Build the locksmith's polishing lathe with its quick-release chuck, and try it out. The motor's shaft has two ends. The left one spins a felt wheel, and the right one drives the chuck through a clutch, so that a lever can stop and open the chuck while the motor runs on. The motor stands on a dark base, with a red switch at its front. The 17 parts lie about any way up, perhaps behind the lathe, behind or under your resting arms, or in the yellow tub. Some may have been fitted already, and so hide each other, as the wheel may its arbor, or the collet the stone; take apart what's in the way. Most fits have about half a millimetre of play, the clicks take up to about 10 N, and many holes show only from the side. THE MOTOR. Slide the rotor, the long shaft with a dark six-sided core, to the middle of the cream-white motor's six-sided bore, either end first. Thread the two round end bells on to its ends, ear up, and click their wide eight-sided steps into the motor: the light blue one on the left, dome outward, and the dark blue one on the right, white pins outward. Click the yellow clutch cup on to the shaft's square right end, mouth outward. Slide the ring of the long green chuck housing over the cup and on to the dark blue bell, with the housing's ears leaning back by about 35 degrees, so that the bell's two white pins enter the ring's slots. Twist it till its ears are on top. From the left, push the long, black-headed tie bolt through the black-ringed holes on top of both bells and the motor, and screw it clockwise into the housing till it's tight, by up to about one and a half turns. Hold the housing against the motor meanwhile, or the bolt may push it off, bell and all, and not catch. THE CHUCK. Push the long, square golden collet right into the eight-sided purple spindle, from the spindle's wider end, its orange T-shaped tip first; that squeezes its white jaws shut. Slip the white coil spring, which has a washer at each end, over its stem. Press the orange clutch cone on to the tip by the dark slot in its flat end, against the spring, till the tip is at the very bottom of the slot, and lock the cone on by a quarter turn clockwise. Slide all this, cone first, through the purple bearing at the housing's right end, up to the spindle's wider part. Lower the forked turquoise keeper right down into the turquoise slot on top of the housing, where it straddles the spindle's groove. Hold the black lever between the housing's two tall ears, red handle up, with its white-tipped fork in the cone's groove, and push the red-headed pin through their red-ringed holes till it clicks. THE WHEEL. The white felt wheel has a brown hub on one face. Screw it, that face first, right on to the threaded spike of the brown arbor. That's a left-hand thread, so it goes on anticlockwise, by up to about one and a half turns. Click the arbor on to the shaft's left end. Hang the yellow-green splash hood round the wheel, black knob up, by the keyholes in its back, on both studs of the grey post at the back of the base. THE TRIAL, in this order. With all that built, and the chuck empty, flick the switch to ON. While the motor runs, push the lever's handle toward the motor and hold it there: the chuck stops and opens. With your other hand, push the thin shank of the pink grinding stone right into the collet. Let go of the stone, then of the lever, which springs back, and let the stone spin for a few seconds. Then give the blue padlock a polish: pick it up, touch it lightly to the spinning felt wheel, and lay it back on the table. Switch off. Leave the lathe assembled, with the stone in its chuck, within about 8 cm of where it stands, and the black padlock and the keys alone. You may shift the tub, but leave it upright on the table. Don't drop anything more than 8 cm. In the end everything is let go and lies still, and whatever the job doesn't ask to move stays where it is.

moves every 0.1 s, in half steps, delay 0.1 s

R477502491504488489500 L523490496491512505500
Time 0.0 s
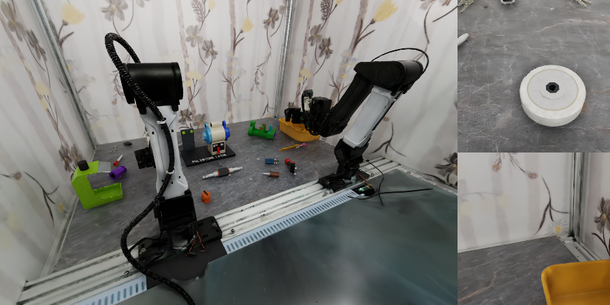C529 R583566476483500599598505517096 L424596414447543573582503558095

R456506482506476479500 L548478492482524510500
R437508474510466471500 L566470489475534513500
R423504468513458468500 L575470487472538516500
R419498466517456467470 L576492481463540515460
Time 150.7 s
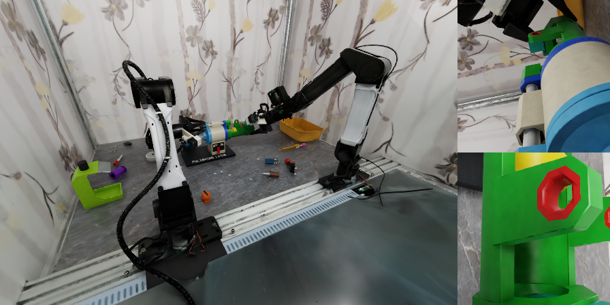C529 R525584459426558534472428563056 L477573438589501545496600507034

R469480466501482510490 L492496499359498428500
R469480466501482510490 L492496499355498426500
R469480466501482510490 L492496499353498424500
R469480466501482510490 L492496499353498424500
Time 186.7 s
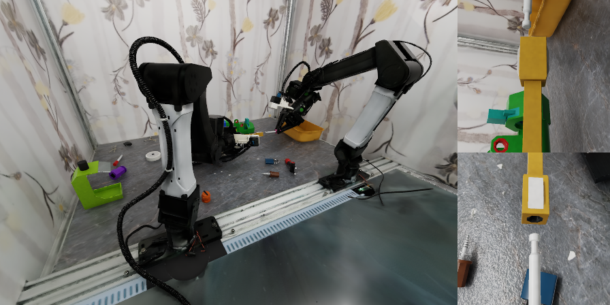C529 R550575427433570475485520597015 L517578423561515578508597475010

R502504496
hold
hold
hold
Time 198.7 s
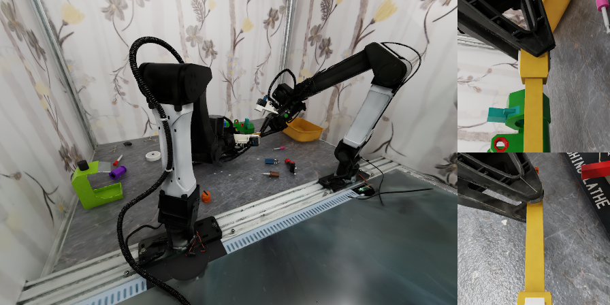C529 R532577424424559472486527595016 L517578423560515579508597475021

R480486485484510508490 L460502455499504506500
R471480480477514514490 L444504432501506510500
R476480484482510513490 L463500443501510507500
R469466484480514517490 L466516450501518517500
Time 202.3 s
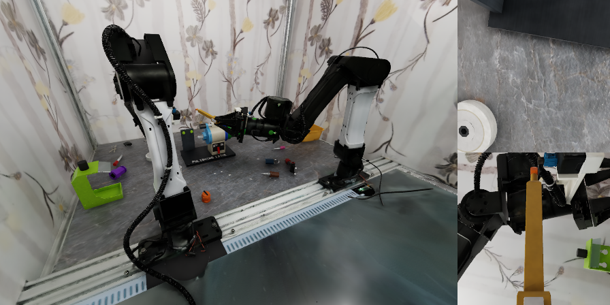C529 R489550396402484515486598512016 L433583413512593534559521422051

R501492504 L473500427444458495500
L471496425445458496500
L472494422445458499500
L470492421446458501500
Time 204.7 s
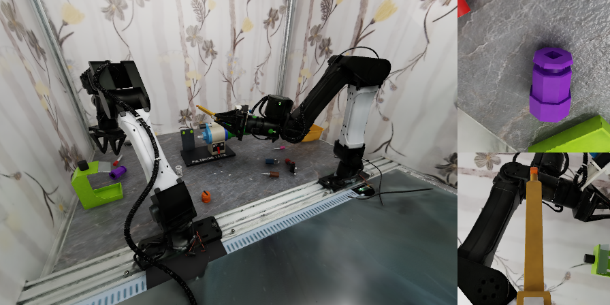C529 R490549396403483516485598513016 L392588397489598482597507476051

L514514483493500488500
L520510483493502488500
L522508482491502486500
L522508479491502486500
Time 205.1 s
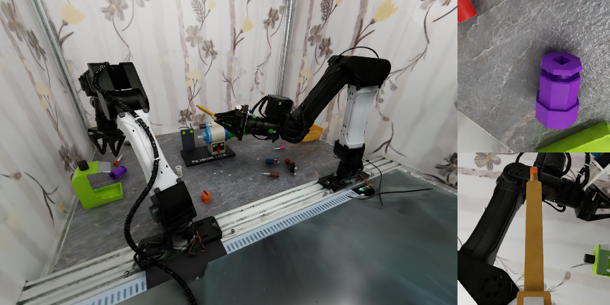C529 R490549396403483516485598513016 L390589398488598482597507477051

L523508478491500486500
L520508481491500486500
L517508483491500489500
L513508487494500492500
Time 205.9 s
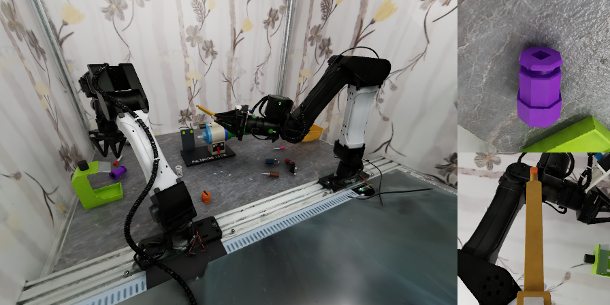C529 R490549396403483516485598513016 L393590396494598479597501476051

L501528494
L499554493
L497544497
L486534509508500506500
L482528515511502509500
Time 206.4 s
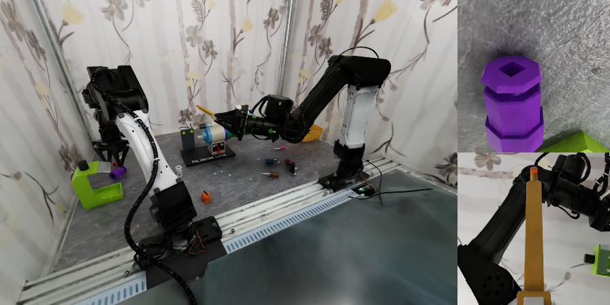C529 R490549396403483516485598513016 L395598392498597475597496476051

L485534510509502508500
L486524509508502506500
L483518511509500508500
L483514511509500508500
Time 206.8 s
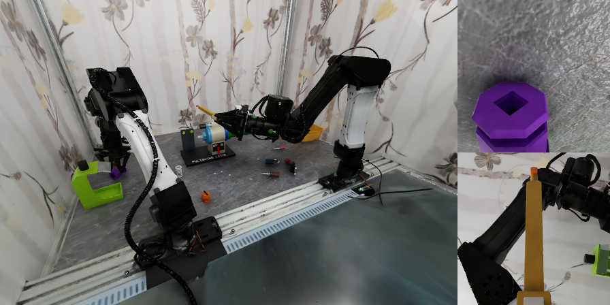C529 R490549396403483516485598513016 L395604392497597476597497476051

L488516507506500508500
L488514507505500506500
L486508509505500506500
L488508507505500506500
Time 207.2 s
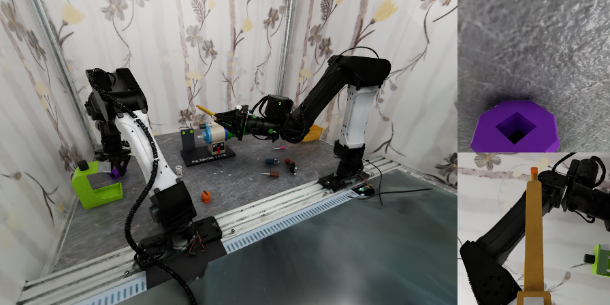C529 R490549396403483516485598513016 L394607392497597477597498476051

L490514503504500505500
L491516502
L490508506504502505500
L491504508504502505500
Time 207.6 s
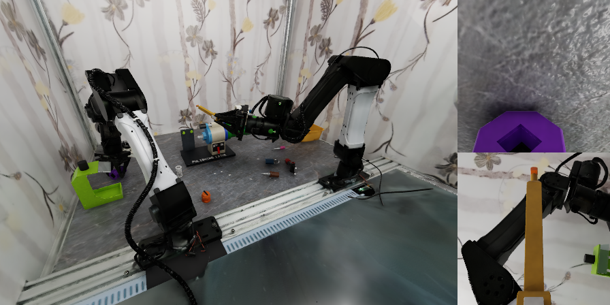C529 R490549396403483516485598513016 L394609392496597478597498476051

L492502506
L494502505
L494502505
L494500505
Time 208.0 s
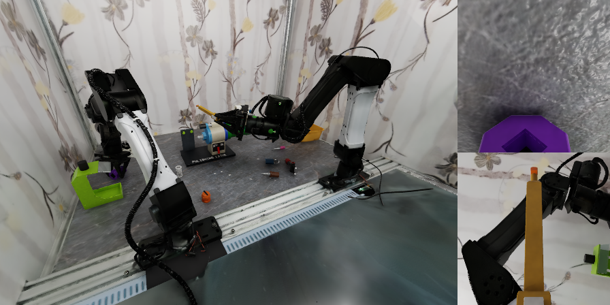C529 R490549396403483516485598513016 L394610392496598478597499476051

L495500504
L497500503
hold
hold
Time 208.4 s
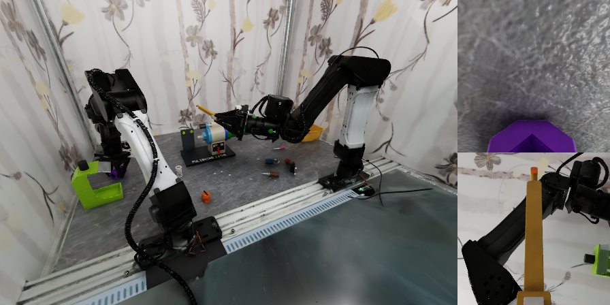C529 R490549396403483516485598513016 L393610392495598479597500476051

hold
hold
L500498500500500500460
L500498500500500500460
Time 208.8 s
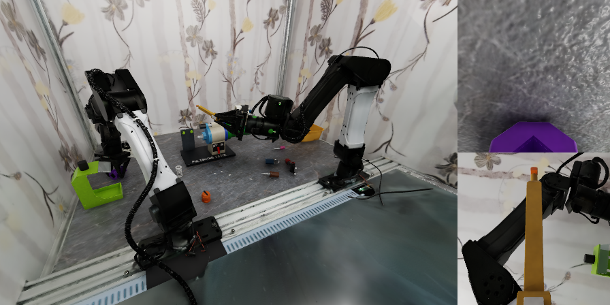C529 R490549396403483516485598513016 L393610393495598479597500476035

L500498500500500500466
L500498500500500500466
L500498500500500500466
hold
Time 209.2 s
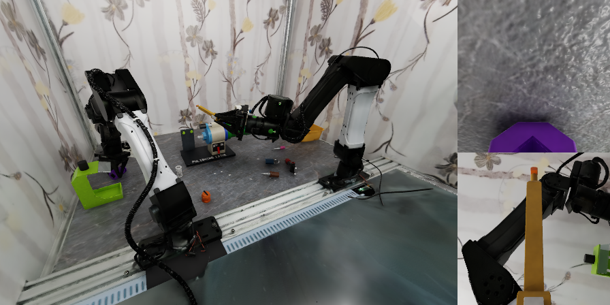C529 R490549396403483516485598513016 L393610393495598479597500476035

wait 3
L518458506502494496490
L536418512505490491490
L565396524512478483490
L589388535519468476490
L616392539523462471490
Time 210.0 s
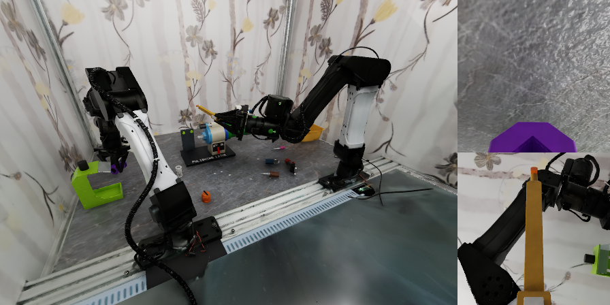C529 R490549396403483516485598513016 L398601395501598482598495482035

L624396540521458466490
L624400542523456465490
L621402545523454465490
L622402544525452464490
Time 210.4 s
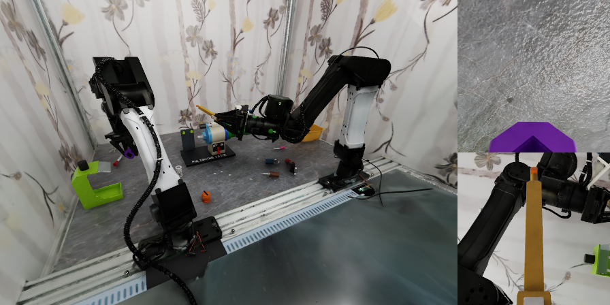C529 R490549396403483516485598513016 L415588401517598492598482499035

L621398545525452464490
L621398548526452463490
L621400548525454461490
L621402548524454460490
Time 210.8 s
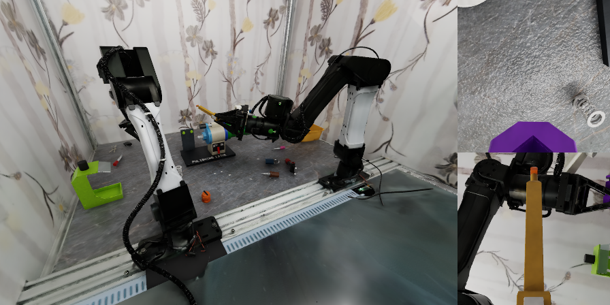C529 R490549396403483516485598513016 L429577407529596506595470514035

L621404545524454460490
L621406545522454458490
L619404549525454458490
L614402556528454459490
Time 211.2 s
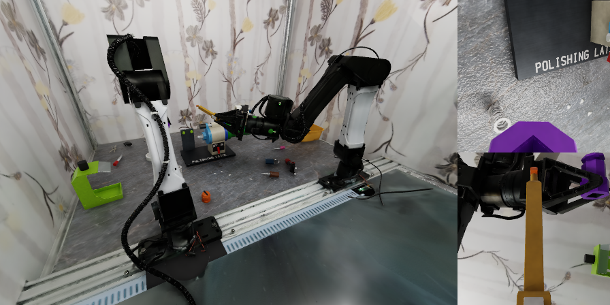C529 R490549396403483516485598513016 L449563414541588523583453531035

L611402558528454459490
L591420544526462465490
L570438530521472472490
L549456519516480479490
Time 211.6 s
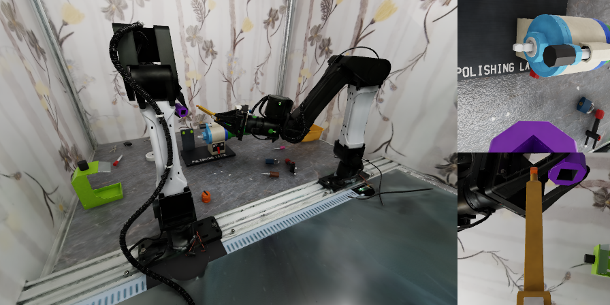C529 R490549396403483516485598513016 L464553418547580537569440541035

L537464519516486484490
L533470517515490487490
L531468516517494489490
L530466514518496490490
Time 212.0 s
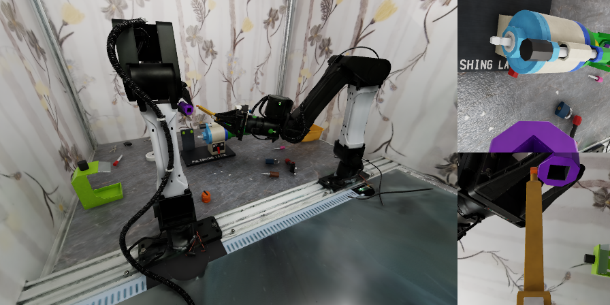C529 R490549396403483516485598513016 L467552418547578541564437545035

L527466514516498492490
L529466513516498492490
L526468512516500492490
L520472512515500493490
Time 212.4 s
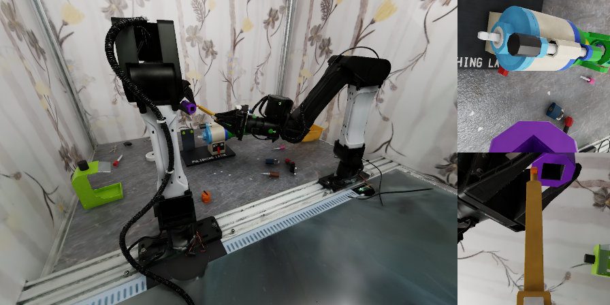C529 R490549396403483516485598513016 L470551418548576543561436546035

L516472513516500494490
L513474513515502496490
L513474513515502496490
L512474514515504496490
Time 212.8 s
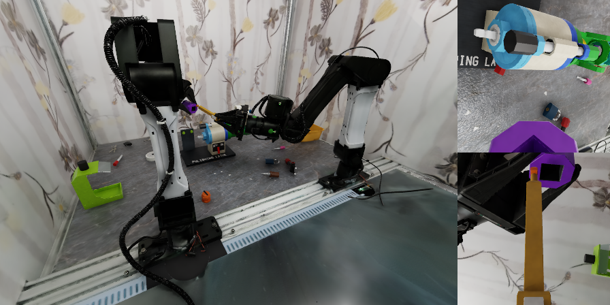C529 R490549396403483516485598513016 L471550418548576544560435547035

L512474514515504496490
L512476511513504497490
L508482506510502497490
L504488505506502498490
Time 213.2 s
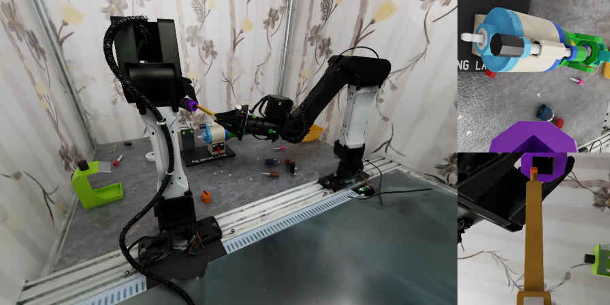C529 R490549396403483516485598513016 L472548419549573548560432542035

L501496502
hold
L498504501
L498504501
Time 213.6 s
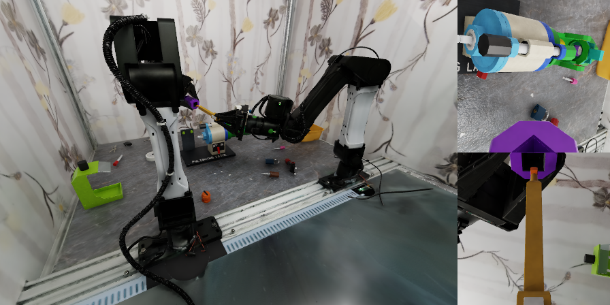C529 R490549396403483516485598513016 L473547419550572548559431541035

L497504503
L497504500
L498504501
L498504501
hold
L498504501
hold
hold
hold
L498504501
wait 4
L499498498501498502490
L500498497501498504490
hold
L502498496
L506498492
L508500488
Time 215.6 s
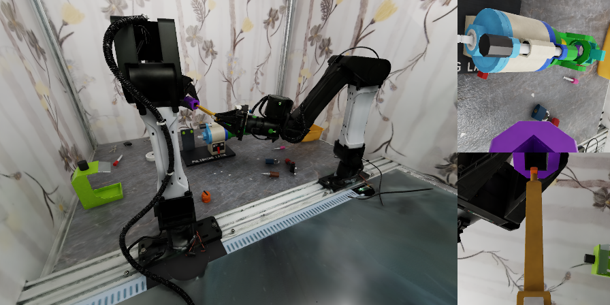C529 R490549396403483516485598513016 L473547420550572548560431541035

L510500484
L510496481
L508492485504496502490
L508492485504496502490
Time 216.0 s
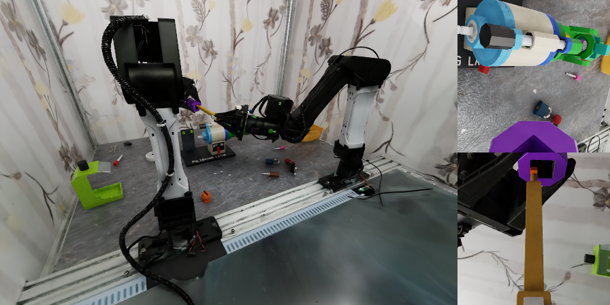C529 R490549396403483516485598513016 L475548418551572547560431541035

L508494485504496502490
L508494488
L510494487503496503490
L510494487503496503490
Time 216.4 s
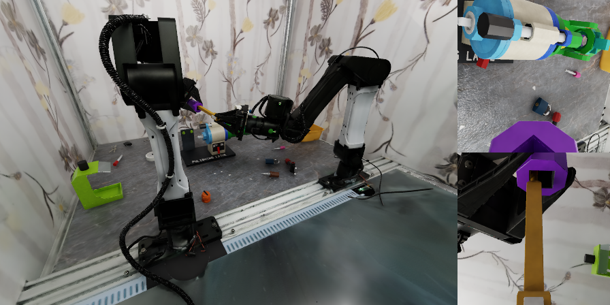C529 R490549396403483516485598513016 L476549416551572547559431541035

L507496486503496503490
L510496484
L513498478
L515498480
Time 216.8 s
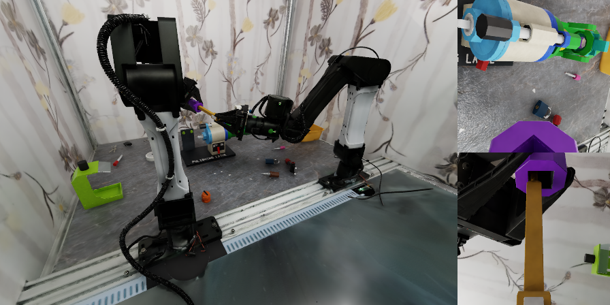C529 R490549396403483515485598513016 L476549416549572549560431540035

L518498475
L524500472
L524500472
L528502468493500495490
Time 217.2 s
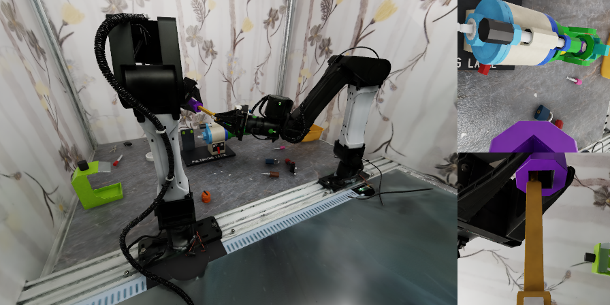C529 R490549396403483515485598513016 L476549416547572551561432540035

L533504465492502494490
L533504462492504494490
L500500500500500500490
L500500500500500500490
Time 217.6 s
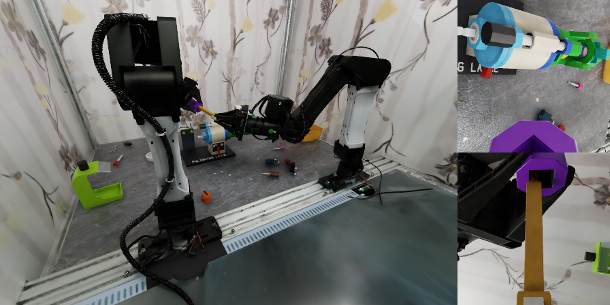C529 R489549395402483515485598513016 L476549416544572553562432540035

hold
hold
hold
L501496494495504494490
L501496492489508491490
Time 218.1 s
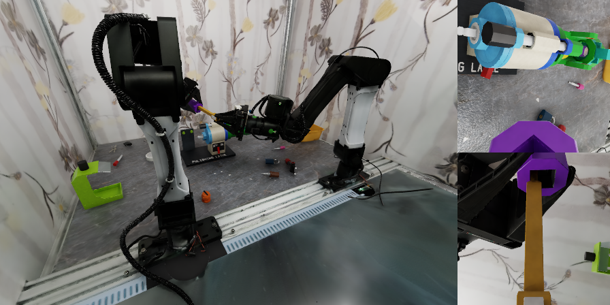C529 R489549395403483515485598513016 L476549416545572553562432540035

L499492496488508489490
L496490498491506489490
L493488498494506492490
L496488495495504494490
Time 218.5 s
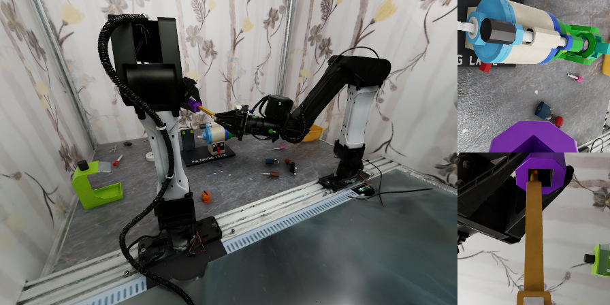C529 R490549396403483516485598513016 L475548417549573548560432542035

L497490497499502496490
L499494498
L499494498
L500494497
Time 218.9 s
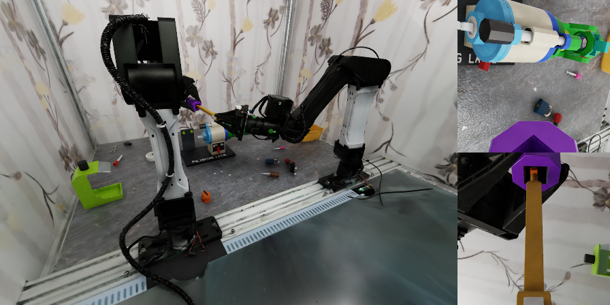C529 R490549396403483516485598513016 L475548417550573547560432541035

L503496497
L505496496
L509496492
L514498488
L513498487
L514498483
L514492483
L513490484
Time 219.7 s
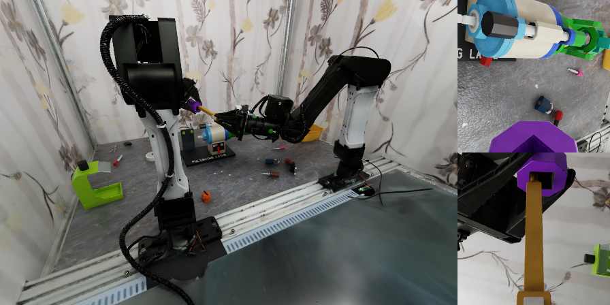C529 R490549396403483516485598513016 L476549416551573546560432542035

L516492484
L517496480
L519496479
L521498475
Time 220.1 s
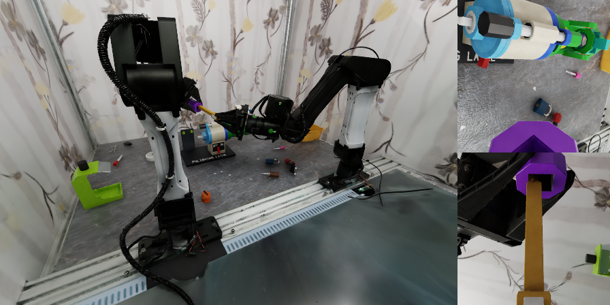C529 R490549396403483515485598513016 L476548416549572549560431541035

L525500471
L527500470
L531502466495500497490
L536504462492502494490
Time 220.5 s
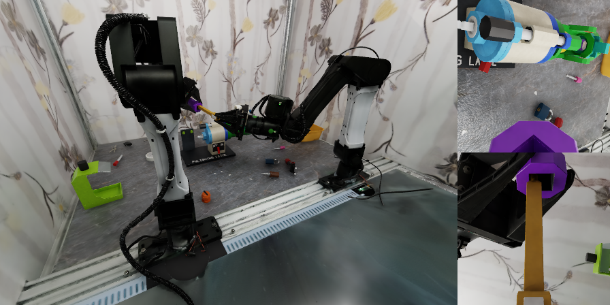C529 R490549396403483515485598513016 L476548416547572551561432540035

L538504461492504494490
L500500500500500500490
hold
hold
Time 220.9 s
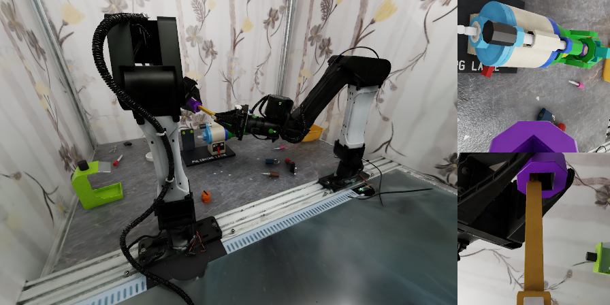C529 R490549395403483515485598513016 L475549416545572552562432540035

L503498497
L503496497
L503496497
L513488487494504492490
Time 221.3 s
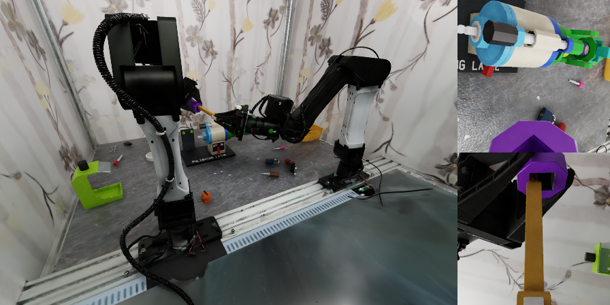C529 R490549396403483515485598513016 L475549416545572552562433540035

L523482478487510482490
L529480473487510482490
L528486471490510482490
R499504498 L517502473494506484490
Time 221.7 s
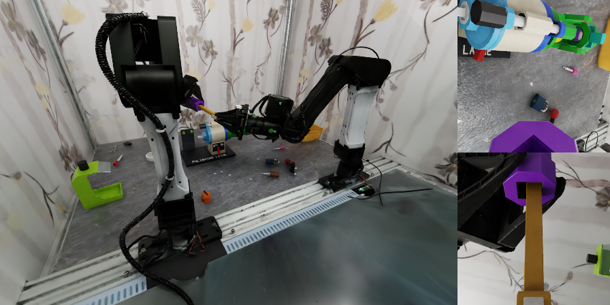C529 R490548396403482515484598513016 L478547413552572546559431542035

R499506498 L501512476497500484490
R499506498 L501526476491500486490
R500506500 L498534476486498493490
R501498504 L506524482484500503490
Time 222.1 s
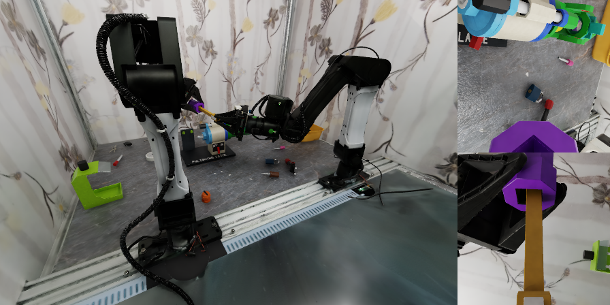C529 R489550395402484514486598513016 L478548412556570545555428543035

R501494504 L510520487481500508490
R501494504 L515508493483502511490
R503494503 L522494498486502512490
L517482499495502509490
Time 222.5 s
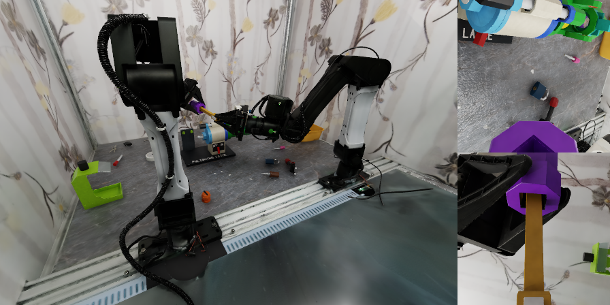C529 R490549396403483516485598513016 L479548413553573542559432544035

R499502496 L516476494500500503490
R496510493 L508490488497498497490
R496514493501496494490 L504500486496498495490
R496514493499496493490 L503506482496498493490
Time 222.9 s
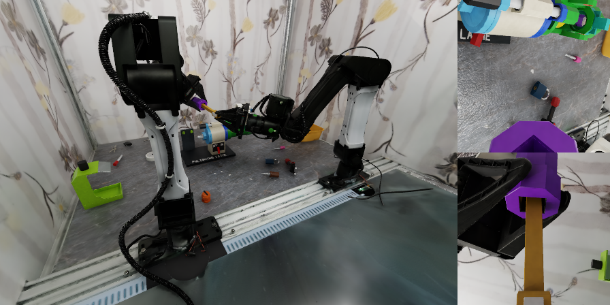C529 R490547397404480518483598513016 L480546413553574542560433543035

R496514493501496494490 L502510480495498491490
R498514494501496494490 L504514476495498491490
R499508496 L505508475495498491490
R499504496 L506504476498500494490
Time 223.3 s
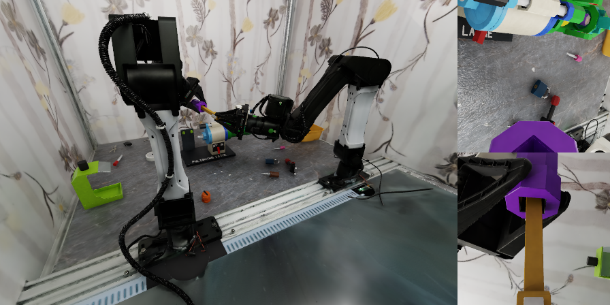C529 R490549396403483517485598512016 L480548412554574541559432545035

L508500478
L509500480
L509500480
L507500481
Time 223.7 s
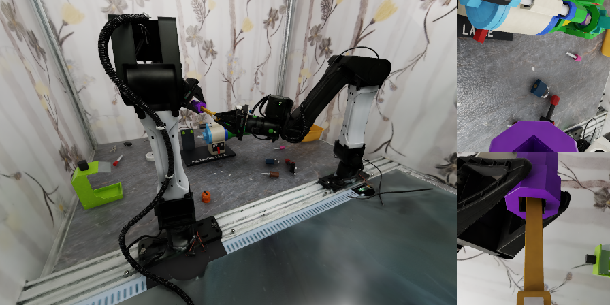C529 R490549396403483516485598512016 L480548412554573541558432545035

L507498484
L507498486
R501500504 L508500488
R501500504 L507500489
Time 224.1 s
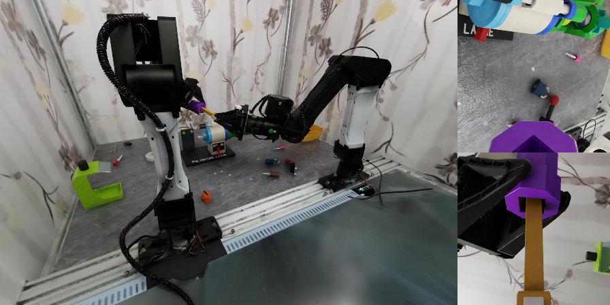C529 R490549395403483515485598513016 L479548411554573542557431545035

R501502504 L507502489
R499502506 L506502492
R499502506 L508502494
R501502504 L506500495
R501502504 L506500495
R501502504 L506500495
R501502504 L506500495
R501502504 L502498499501498502490
R501502504 L497496503507496505490
R501502504 L494494508511492509490
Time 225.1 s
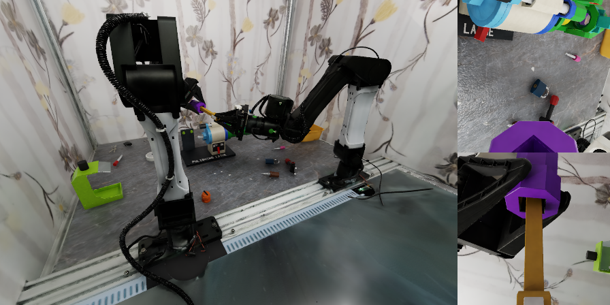C529 R490549395403483514485598513016 L479548411554572543557431544035

R501502504 L494496505512492511490
R499504506 L494498505512490511490
R501504510496504498490 L497500503508494509490
R501504510494506499490 L500502503504494507490
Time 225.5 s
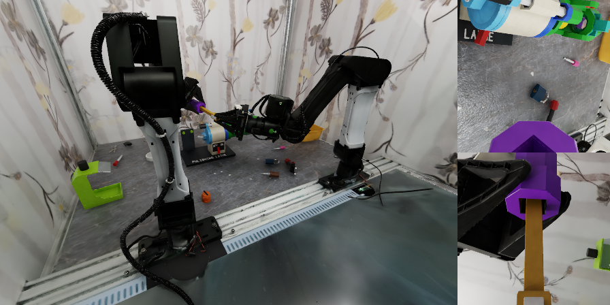C529 R489548394402482512484598514016 L479547409551572547558431542035

R500504513494506499490 L504504502502496506490
R502504514494506499490 L507504499501496504490
R502504514494506499490 L507504502
R502504514494506499490 L505504503
